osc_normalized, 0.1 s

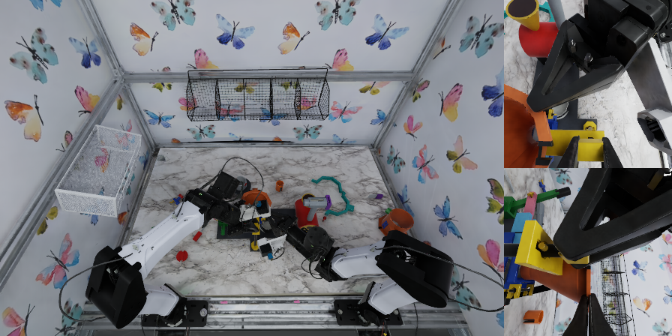R 258 3 182, 71 71 0, 1 -1 100, 4. L 217 50 178, 0 -68 -73, -100 0 1, 22. Camera -114 60 881, 63 0 -77, -1 -100 0

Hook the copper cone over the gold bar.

[0.000, -0.001, -0.002, 0.000, 0.000, 0.000, 1.00, 0.001, 0.001, -0.005, -0.003, -0.004, 0.000, 0.77]
